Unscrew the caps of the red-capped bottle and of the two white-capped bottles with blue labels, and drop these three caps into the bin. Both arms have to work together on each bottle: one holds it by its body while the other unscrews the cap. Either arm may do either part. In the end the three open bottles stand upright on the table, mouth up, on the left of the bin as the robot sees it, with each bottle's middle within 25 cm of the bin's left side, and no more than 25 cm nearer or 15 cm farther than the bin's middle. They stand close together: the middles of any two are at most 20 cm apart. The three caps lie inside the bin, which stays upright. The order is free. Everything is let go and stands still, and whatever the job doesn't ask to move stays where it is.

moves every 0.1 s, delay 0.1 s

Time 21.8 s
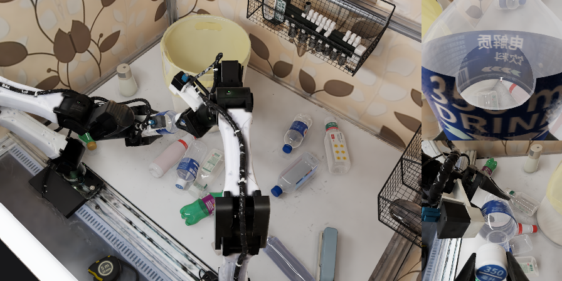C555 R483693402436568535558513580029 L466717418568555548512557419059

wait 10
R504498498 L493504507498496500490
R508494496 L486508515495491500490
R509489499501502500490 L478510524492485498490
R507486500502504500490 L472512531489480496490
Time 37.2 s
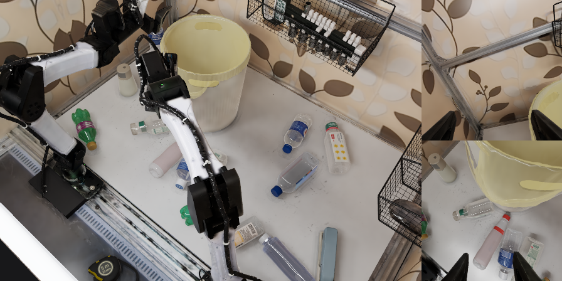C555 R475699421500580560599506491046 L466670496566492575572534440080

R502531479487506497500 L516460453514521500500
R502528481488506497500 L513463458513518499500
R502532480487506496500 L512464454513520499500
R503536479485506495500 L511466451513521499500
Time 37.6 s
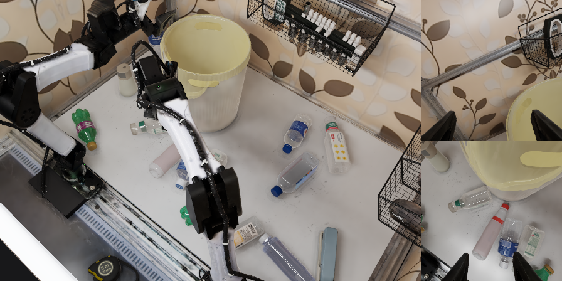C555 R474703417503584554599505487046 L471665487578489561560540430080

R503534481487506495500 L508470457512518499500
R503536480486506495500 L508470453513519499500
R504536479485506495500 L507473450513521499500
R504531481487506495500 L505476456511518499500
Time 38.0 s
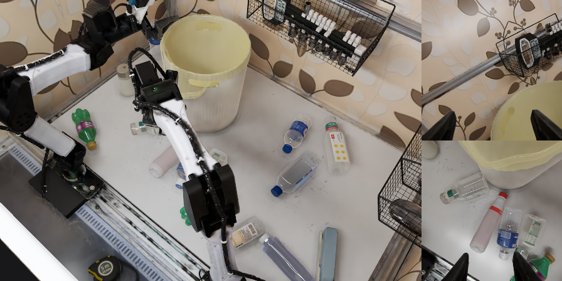C555 R474709413506589545598502482046 L475661476589486544545546423080

R504532479486506494500 L504477452512519499500
R504533477486506494500 L503478449512520499500
R505530479487505494500 L501481455511517499500
R506532477486506494500 L499481452512519499500
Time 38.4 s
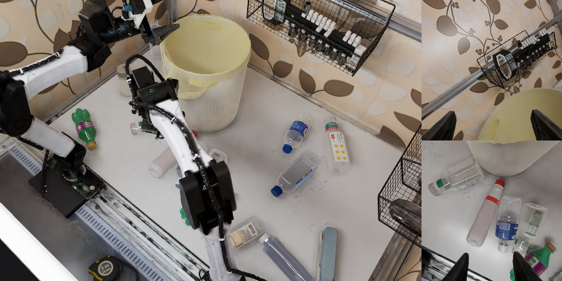C555 R474715410510592537597499478046 L478658465595484526530551420080

R506533476485506494500 L499482449512521499500
R505529478487505494500 L498483455511518498500
R504531476486506494500 L496483451511519498500
R504532474485506494500 L494482448512520498500
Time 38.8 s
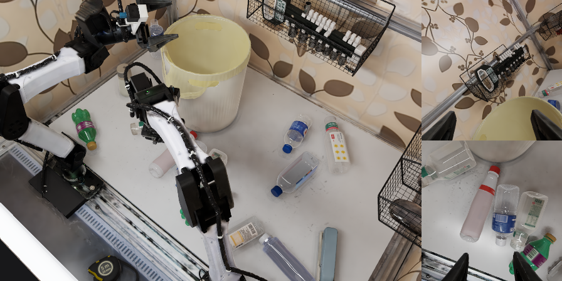C555 R474721407513595530596495473046 L479657454599485508515556419080

R505528476486505494500 L494482454511517497500
R505529474485505494500 L492482451512519497500
R505528474485506494500 L490483451512519497500
R505526475486505494500 L490484456511517497500
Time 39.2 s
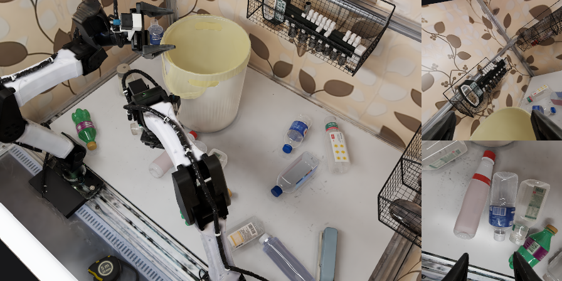C555 R474726404517596522595490469046 L479656442598486488499561421080

R505525475487505494500 L489483457512516496500
R505522476488504494500 L488484461511514496500
R505519477489503495500 L488484464510513496500
R505518479489503495500 L488484468510511496500
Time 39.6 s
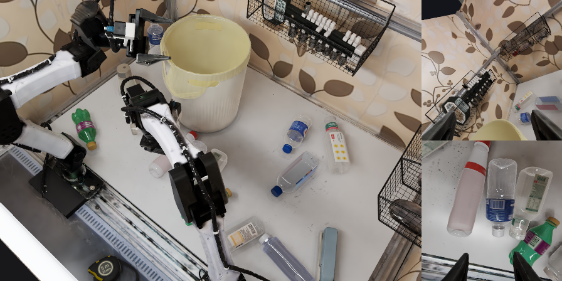C555 R474729401519597516594487467046 L478655433596487474488565425080

R506517481489502495500 L490485473509509495500
R506516481490502495500 L490485477508507495500
R505515482490502495500 L490484479507506495500
R505513482491502495500 L490485480507506495500
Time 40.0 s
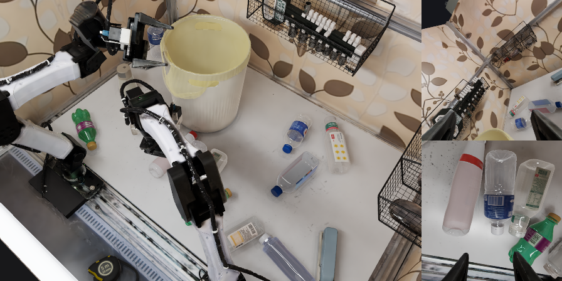C555 R474731400520597513593485466046 L477655428593488464481568429080

R505514481491502495500 L490485480507506495500
R505513482491502495500 L490485480507506495500
R505513482491501495500 L490485481506505496500
R506513482491501495500 L491485484506503496500
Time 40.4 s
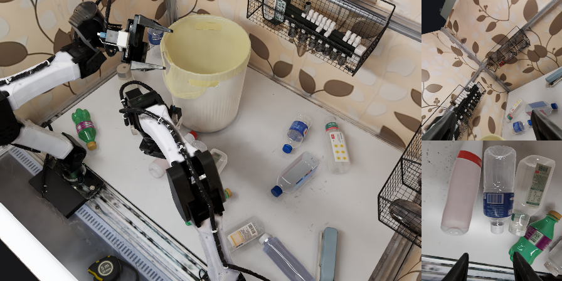C555 R474732399521597511592484465046 L477655424590489458477569432080

R506512483492501496500 L491485487505502495500
R506511483492501496500 L492485490505501496500
R506511484492501496500 L492485491504500496500
R505509485492500496500 L493485492504500496500
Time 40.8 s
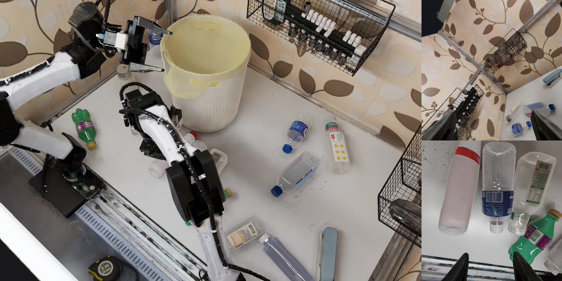C555 R474733398522597510592483465046 L476655423590489457476570433080

R505508487493500496500 L493485492504500496500
R503506490495500497500 L494486493503500496500
R502504494497500498500 L496489495503500497500
R501501497 L498494498
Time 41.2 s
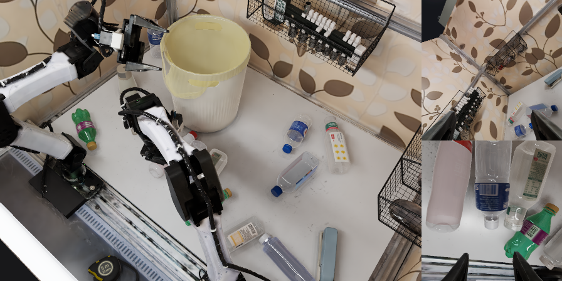C555 R475735395525597504591478466046 L475652421589488456478573435080

L500498500
hold
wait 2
R501510501
R503520500
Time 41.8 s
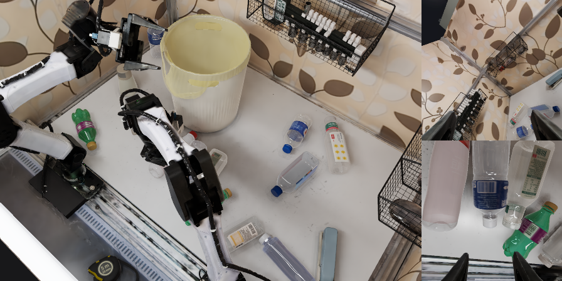C555 R475735394525597503591477466046 L474651421589487456479574436080

R503532501
R501536505504499502500
R500533509507499503500
R500528512508499503500
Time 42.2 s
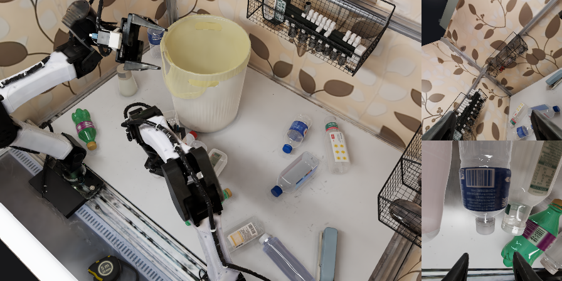C555 R478749390528596498590472467046 L474651421589487456479574436080

R498515515509499504500
R498510516509499504500
R500509514507499503500
R501509511506499502500
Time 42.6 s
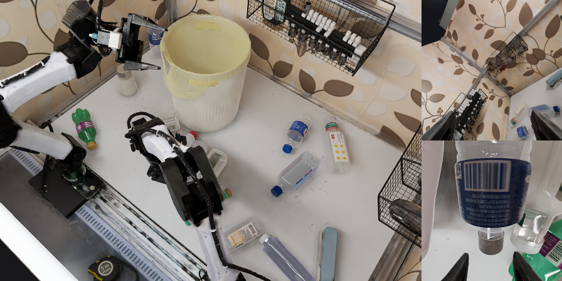C555 R477756390527596500591475466046 L474651421589487456479574436080

R501504511505499502500
R502504511505499502500
R502504510505499502500
R504506509504499501500
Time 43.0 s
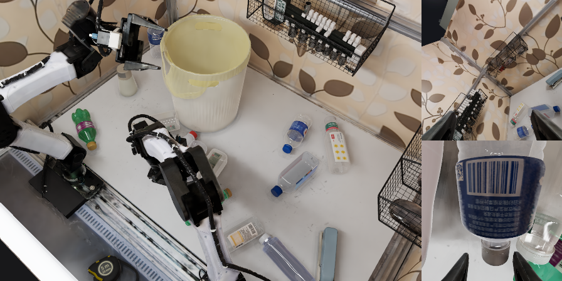C555 R477758391526597502591476466046 L474651421589487456479574436080

R504504509504499501500
R503504510504499501500
R504505509503499501500
R504504509503499501500
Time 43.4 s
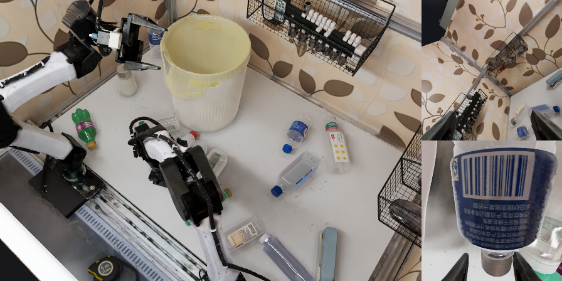C555 R478760391525597503591477466046 L474651421589487456479574436080

R503502509
R503501508
R503500507
R503500507
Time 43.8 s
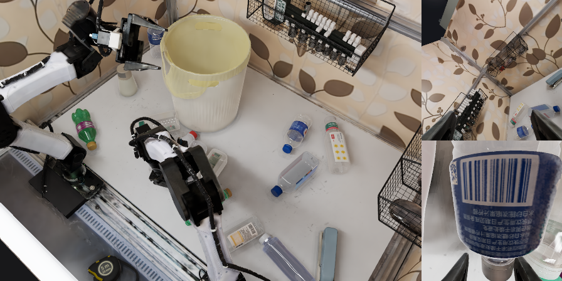C555 R478761391525597503591478466046 L474651421589487456479574436080

R503500507
R502499506
R502499505
R501499503
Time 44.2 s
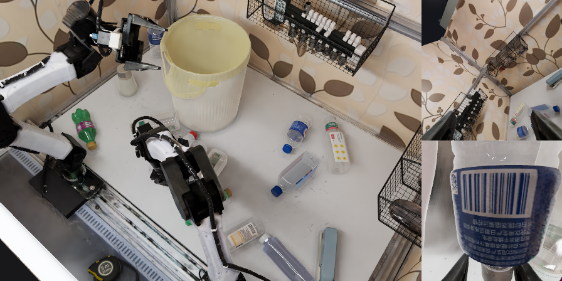C555 R478761392524597504592479466046 L474651421589487456479574436080

hold
hold
hold
hold
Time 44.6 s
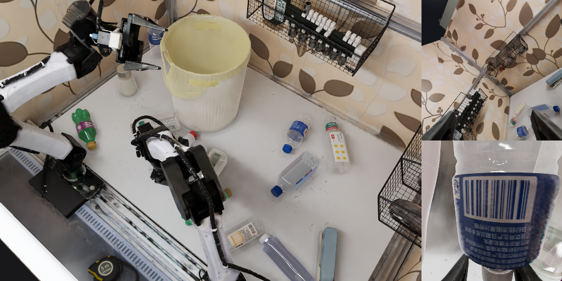C555 R478761393525597505592479466046 L474651421589487456479574436080

R500499500500500500460
R500499500500500500460
R500499500500500500471
R500499500500500500471
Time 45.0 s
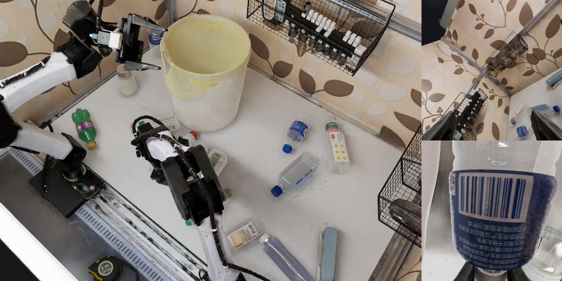C555 R478761393525597505592478466030 L474651421589487456479574436080

R500499500500500500471
R500485500
R500470500
R499456500
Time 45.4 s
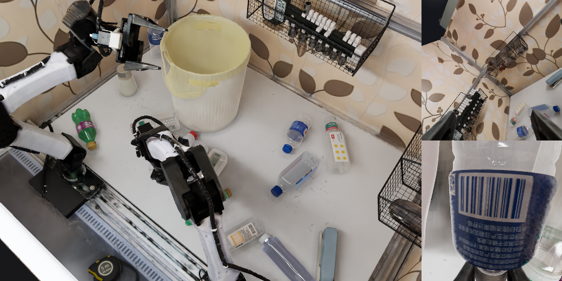C555 R479760392525597504592477467030 L475651421589487456479574436080

R499445501
R500440499
R502452496
R502456492502504505490
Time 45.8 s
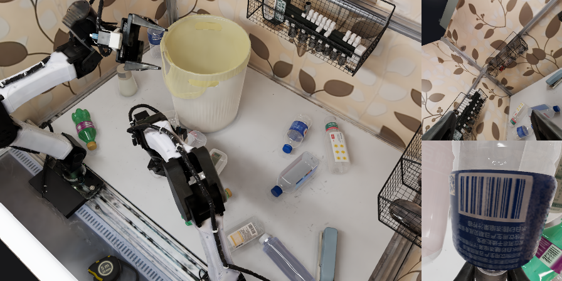C555 R477747395524597506592479466030 L475651421589487456479574436080

R502459489502507509490
R499457488504511516490
R494455489506513521490
R491456488506515524490
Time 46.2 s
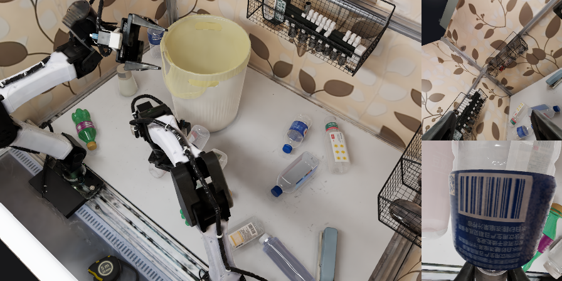C555 R479737393516599507591489459030 L475651421589487456479574436080

R489462485504515525490
R489468485503515526490
R488470487502515526490
R487467491503515527490
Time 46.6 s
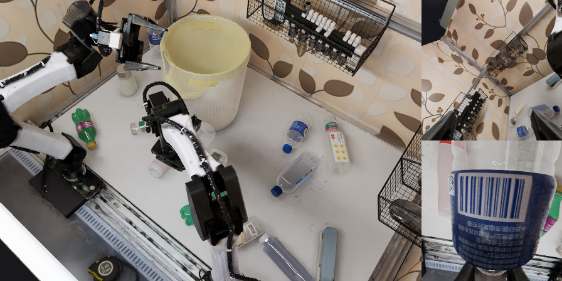C555 R479727389496599510584508447030 L475651421589487456479574436080

R486464495504514528490
R486463497504514529490
R487462499504513529490
R487461501504513529490 L501512501
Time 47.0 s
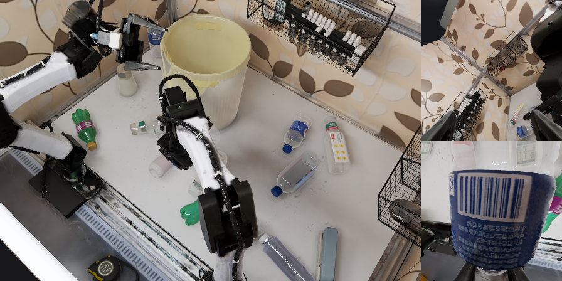C555 R478718388476596515571528435030 L475651421589487456479574436080

R487460502504512529490 L503524503
R488461502503511528490 L503536503500501499500
R488461503503509527490 L503537503
R488465503503507523490 L501531502503501497500
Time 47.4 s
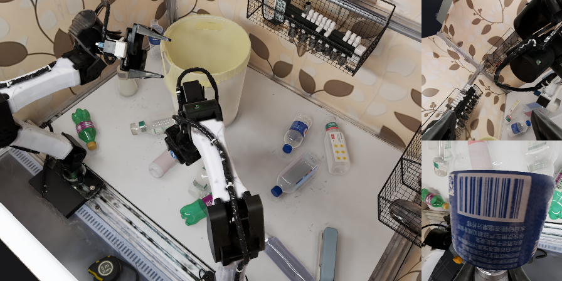C555 R478709389458588521553543427030 L476663423589488457477571434080

R489464504504507523490 L500529500503501496500
R490461504505507523490 L498530498504501496500
R491460505506506522490 L498531498503502496500
R491458505506506523490 L497532498503501497500
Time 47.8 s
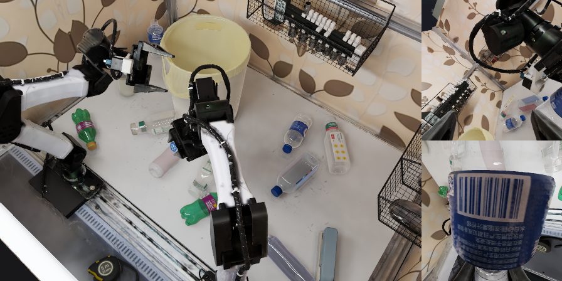C555 R478703390446580525538551423030 L477676423589488456477571434080

R491458506505505523490 L496532497504501496500
R491458507505504523490 L495529496504501496500
R491457507506503522490 L495527495504501496500
R490456507507502521490 L495522495504501497500
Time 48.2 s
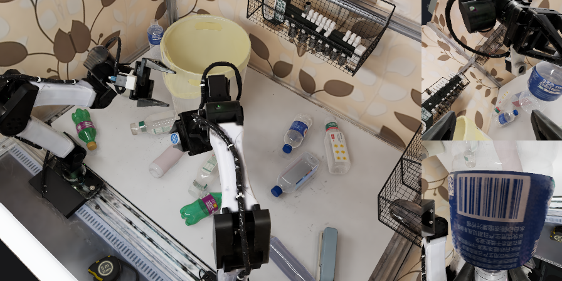C555 R479697392436571529523554419030 L476689423589488456477571434080

R490456506508501519490 L495518495503501497500
R491457505509500517490 L496514496503500497500
R491460504509500515490 L496510497503500497500
R492462503509499513490 L496508497503500497500
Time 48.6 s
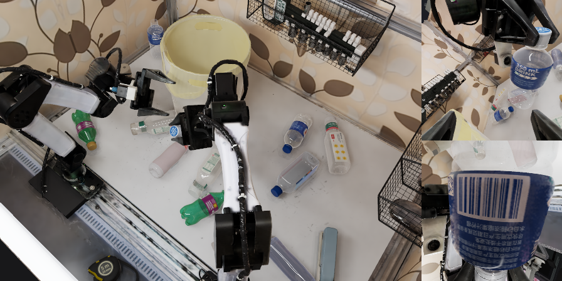C555 R478693395429562532513557419030 L475696422589488456478572434080

R493464502509499512490 L497506498502500498500
R494465501508498511490 L497507498
R494466501509498510490 L497506499
R493466501509498510490 L498506499
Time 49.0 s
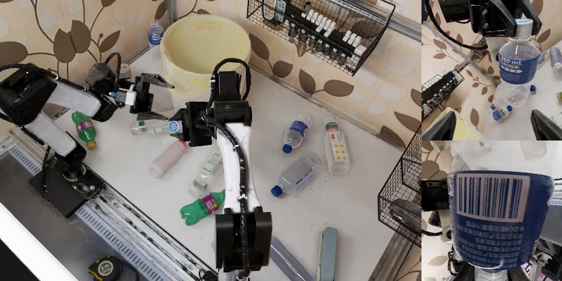C555 R478689395426558534508558419030 L475699421589487456478573435080

R493468501508498510490 L498507499
R494469500508498509490 L498505499
R494471500508498508490 L498502500
R494472499509498506490
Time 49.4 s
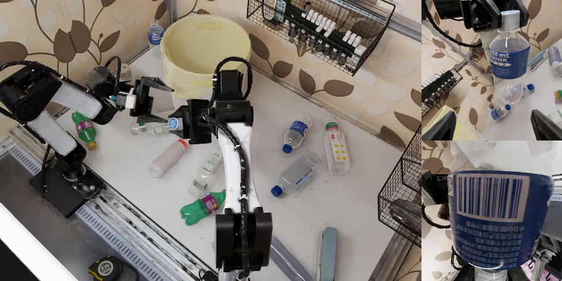C555 R478688396424555534505558419030 L474701421589487456478573435080

R494473499509497506490
R495474499509497505490
R495474498509497505490
R496477498508498504490
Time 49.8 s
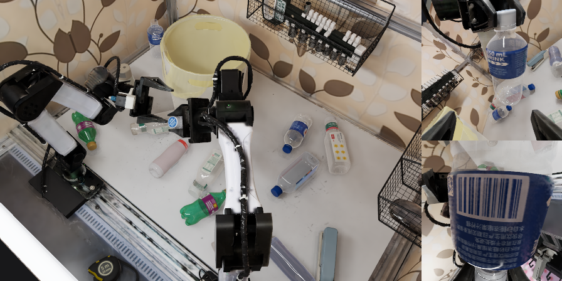C555 R477685396422552535505560420030 L474701420589487456479574436080

R497484498505499503490
R498492500502499502490
hold
R500504502
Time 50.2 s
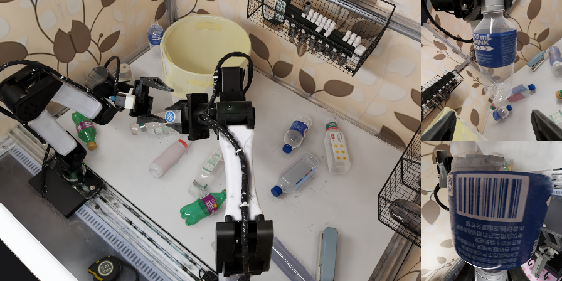C555 R476680395420548537504565424030 L474700420589487456479574435080

R501505502
R501506502
R501505502
R500505502
R500505501
R500503501
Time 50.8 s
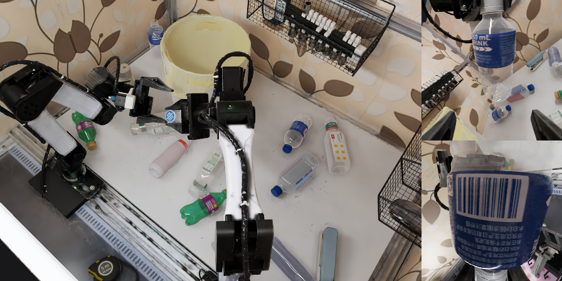C555 R476681396420548536504564424030 L474701420589487456478573435080

R500502500
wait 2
L510499494499500501500
L520498488498500502500
L530495483496499503500
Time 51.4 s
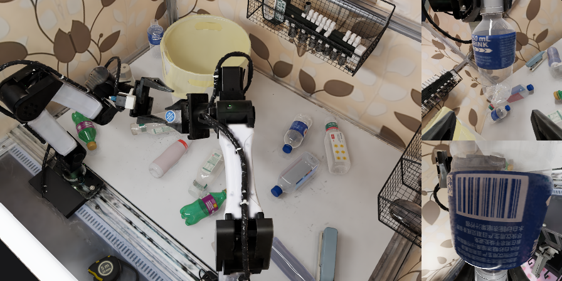C555 R476681396420548536504564423030 L476702418588488454475571434080

L536491484496497502500
L536489490498495501500
L535490495499493500500
L531491499500493500500
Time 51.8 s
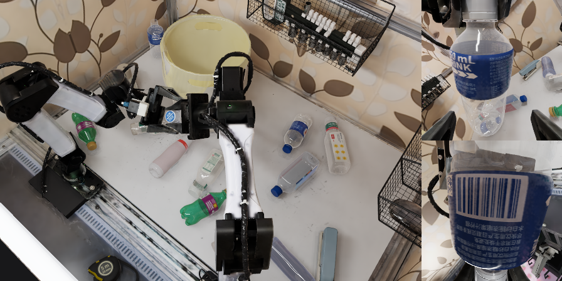C555 R476681396420548536504564423030 L484700410586488451471568433080

L528493500501493500500
L522493501502494499500
L518492501502495498500
L513493503502496498500
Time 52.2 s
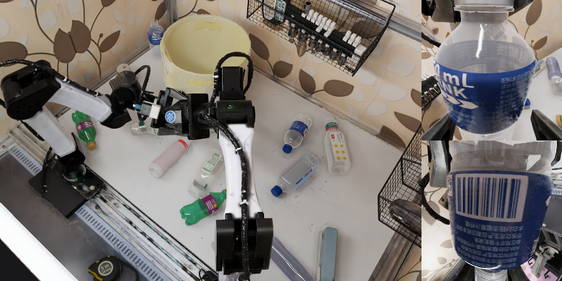C555 R476681396420548536504564423030 L491700408588490454471566431080

L509493504502496497500
L506492504503497497500
L505491503503497497500
L504491502503498497460
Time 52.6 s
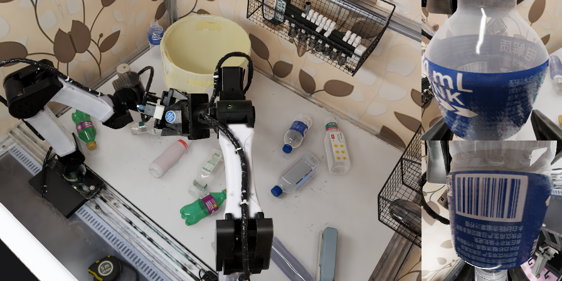C555 R477681396420548536504564423030 L493701408589490455472566430080

L504490502503498497460
L503491501503499497460
L502492500502500497460
L501492499502500497460
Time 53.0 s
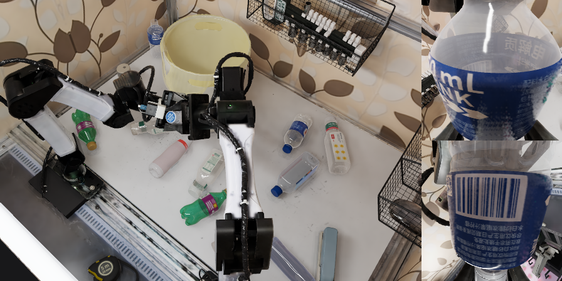C555 R477681396420548536504563423030 L494700409589490456473567431058

L501493499501500497460
R500500501501500500517 L500493499
R500500501501500500517 L500493499
R500500501501501500515 L500494499
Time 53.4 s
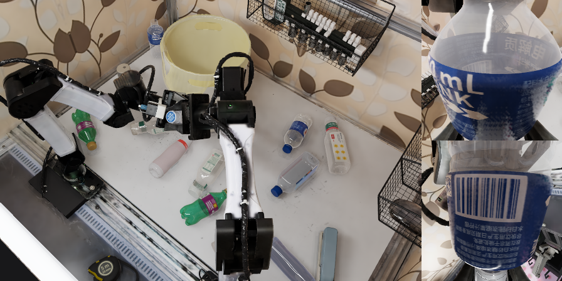C555 R477681396420548536504564423045 L494698409589489456474568432058

hold
L498504502
L498505502
R511494492 L498506501
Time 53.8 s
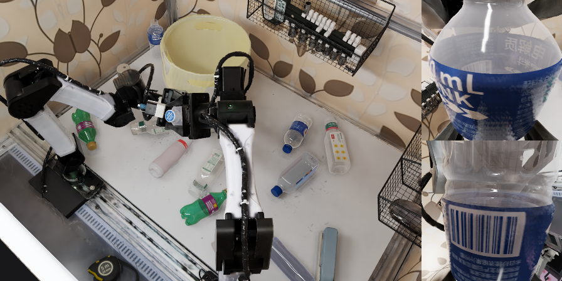C555 R477681397421548537504565424045 L494697408589487456476570432058

R523485486 L498506500
R532479481499501497500 L498506499
R535474477500502495500 L499504499
R522484479498505490500 L500509501498498504490
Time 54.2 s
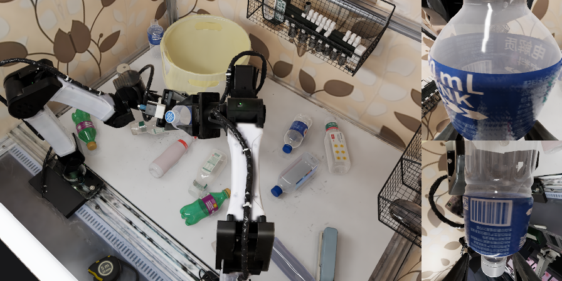C555 R486675395424550542502566425045 L494698408589488456475569432058

R511499483493508486500 L501515503497495507490
R506509488491512482500 L503525506496491511490
R504507491493514479500 L504532508495488514490
R506507494494517479500 L504538509495486516490
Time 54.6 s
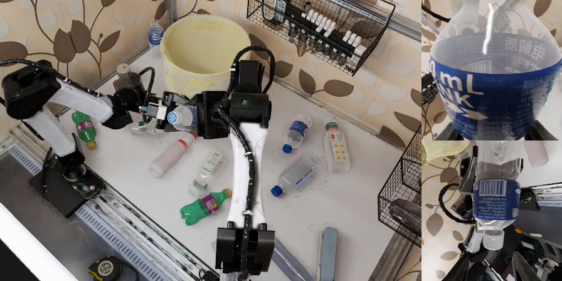C555 R488677392436563544506562421045 L494703410592493462475564428058

R509507495495519478500 L504541510495485518490
R511504496496516484500 L503530510498488513490
R512503497497516485500 L502528509499489512490
R512503497497516485500 L500526508499490512490
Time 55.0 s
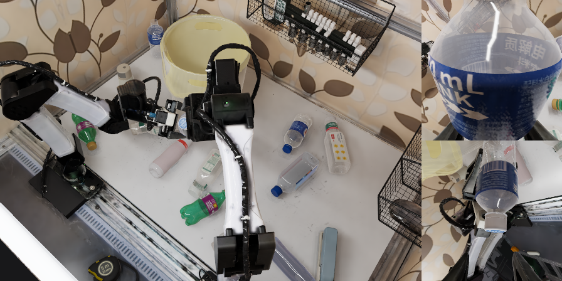C555 R488679392454574548507557418045 L495712412596505474475557422058

R509503496497514486500 L499524506499492511490
R508504496498515485500 L499521505500493510490
R511507498497516485500 L499519505500493509490
R510508498497515485500 L498517502500495508490
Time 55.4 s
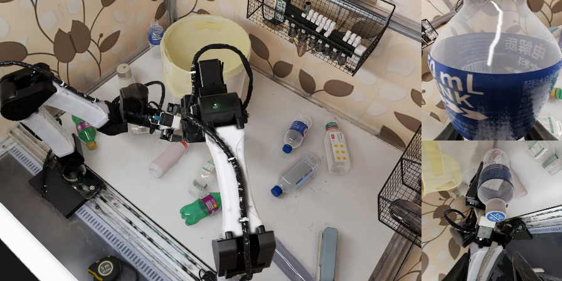C555 R487681391470580551506555417045 L495719414597514481476553419058

R511508499497515485500 L498511501501497505490
R511509500498516485500 L499506501501498503490
R510510500498515485500 L499503499
R511509499498515485500 L499502498
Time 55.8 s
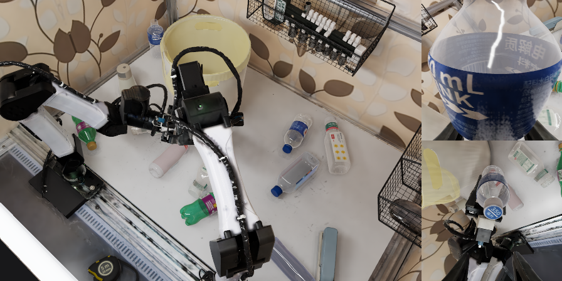C555 R487683391486584553505554416045 L494721415597518485478552418058

R512509499498514485500 L499501498
R512507499498511489500 L499501498
R511503498499508492500 L500500498
R510500498499506495500 L500500498
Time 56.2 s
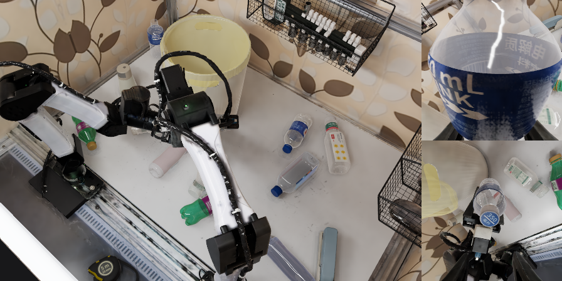C555 R488686392499585553503553415045 L494722414597519485477552418058

R508500497499504496500
R506500497498503497500
R505500497498502497500
R504500497498502498500
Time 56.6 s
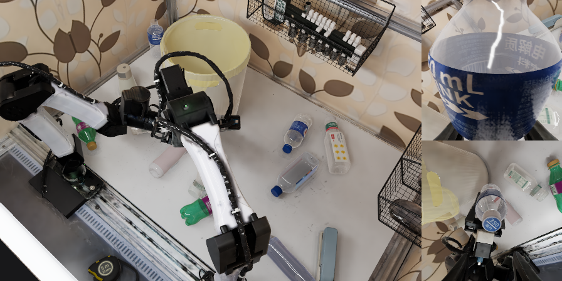C555 R490685392502585553501553415045 L494722414597519485477553418058

R503501497
R501501498
hold
hold
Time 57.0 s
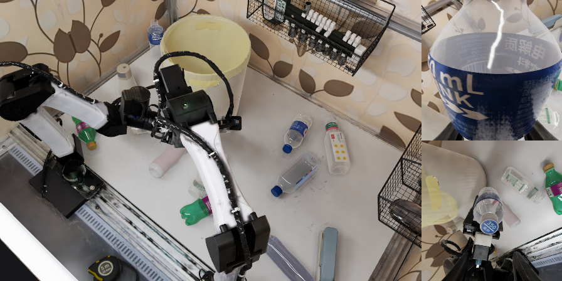C555 R490686391504585552501552414045 L494722414597519485477553418058

hold
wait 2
R501509507501501501500
R501519514501502502500
R502527520501503503500
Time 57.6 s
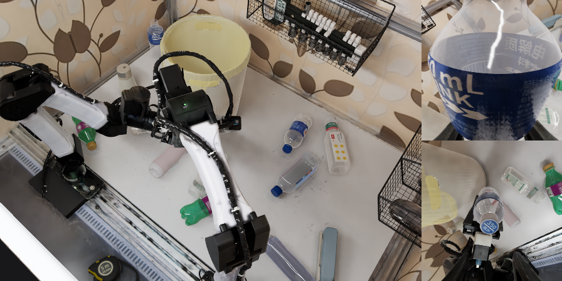C555 R490688392504586551501551414045 L494722414597519485477553418058

R502527523502504505500
R502521523503503505500
R500519521503502505500
R498516518503500504500
